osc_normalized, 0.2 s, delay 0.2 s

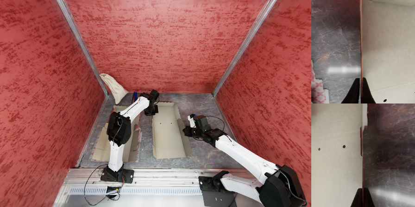R 286 -120 113, 43 42 -80, 11 -91 -41, 2. L 411 119 103, 17 -11 -98, 15 -98 14, 2. Camera -43 67 800, 63 4 -77, 8 -100 1

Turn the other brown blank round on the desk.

[0.011, -0.105, -0.088, 0.000, 0.001, 0.008, 1.00, 0.008, -0.101, -0.084, 0.000, 0.005, -0.001, 1.00]
